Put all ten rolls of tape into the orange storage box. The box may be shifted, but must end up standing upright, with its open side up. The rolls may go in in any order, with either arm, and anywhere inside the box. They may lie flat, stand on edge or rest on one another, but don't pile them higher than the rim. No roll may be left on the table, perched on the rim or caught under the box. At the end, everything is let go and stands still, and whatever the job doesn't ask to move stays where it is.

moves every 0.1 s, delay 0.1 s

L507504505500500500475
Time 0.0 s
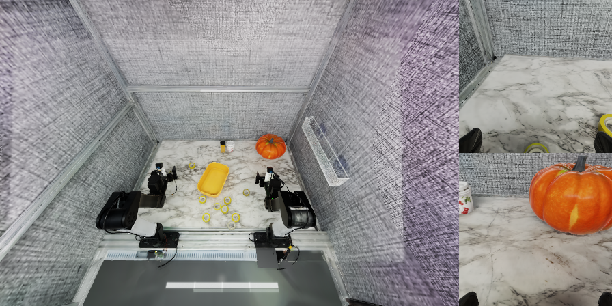C550 R561699378500524597600498501093 L399691384486516598599503514093

L515507511500500500475
L518509514497500500486
L518502517496500500500
L513496517492500499500
L512503515484500498500
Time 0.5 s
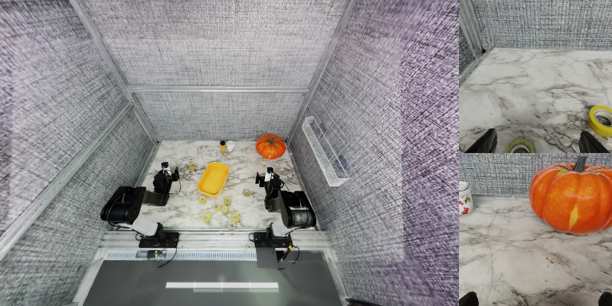C550 R561699378500524597600498501093 L405695387488522597599505511069

L512508511478501498500
L513511508474502498500
L513516505469503498500
L514520502466504498500
L516521500464505498500
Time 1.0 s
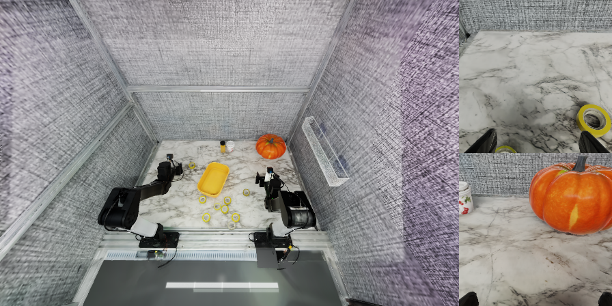C550 R561699378500524597600498501093 L410695394491544589600506507069

L518525498462506498500
L519532496459506498500
L519533492458506497500
L519530490460506497500
L519526489462505498500
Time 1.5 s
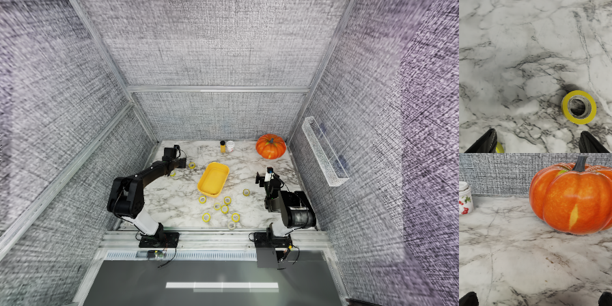C550 R561699378500524597600498501093 L416699401498575566600505498069

L518523488467504498500
L516520487472504498500
L519520489479502499500
L523519496484501499500
L524517501490500499500
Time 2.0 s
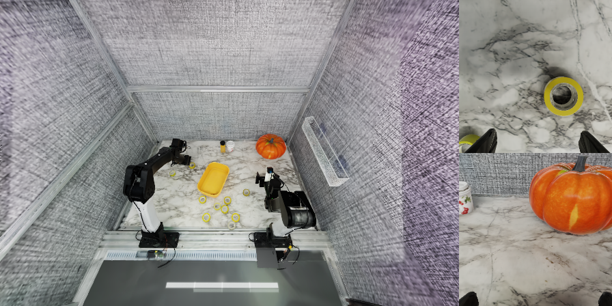C550 R561699378500524597600498501093 L423705403502591541600502492069

L522514504493500499500
L512509501495499500500
L506503500497498500500
L502501499498498500500
L501501498
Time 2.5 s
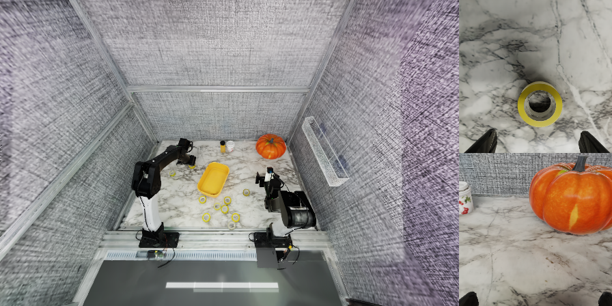C550 R561699378500524597600498501093 L429709405503593536600501490069

L502501498
L502500498
L501500499
hold
L500502499
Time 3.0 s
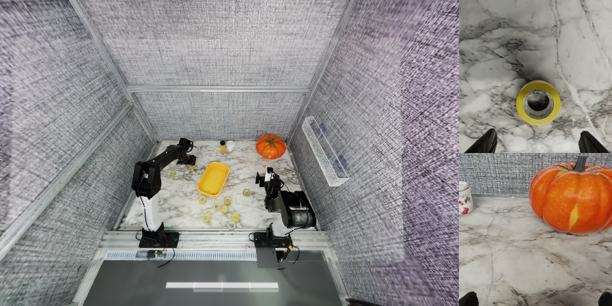C550 R561699378500524597600498501093 L430709405503594535600500491069

L500503498
hold
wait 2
L501505508
L501511515
L502518516
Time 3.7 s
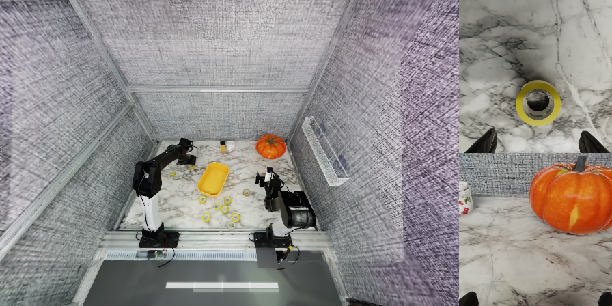C550 R561699378500524597600498501093 L430710405503594534600500492069

L501523511
L500521507
L500519506
L499517503
L499515502
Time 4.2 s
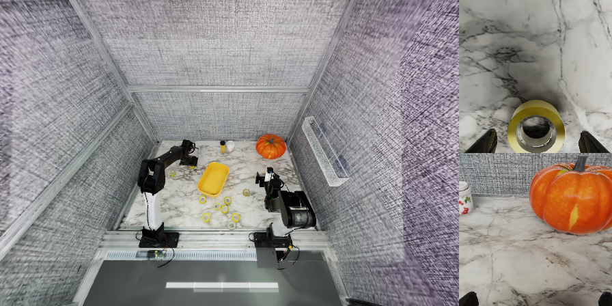C550 R561699378500524597600498501093 L431718408502594533600500491069

L499510502
L499506502
L498505501
L498505500
L498505499
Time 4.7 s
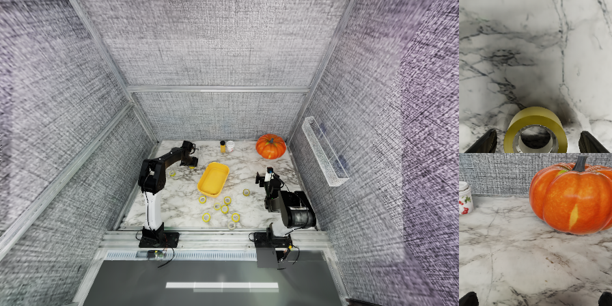C550 R561699378500524597600498501093 L431720409503594534600500491069

L499505499
L500503500
hold
hold
hold
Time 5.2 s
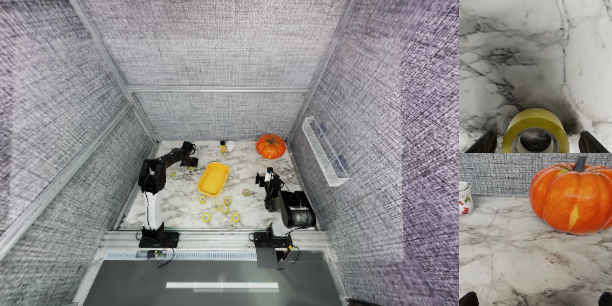C550 R561699378500524597600498501093 L431721409503594534600500491069

hold
hold
L500500499499500500466
L500500499499500500466
L500500499499500500482
L500500499499500500487
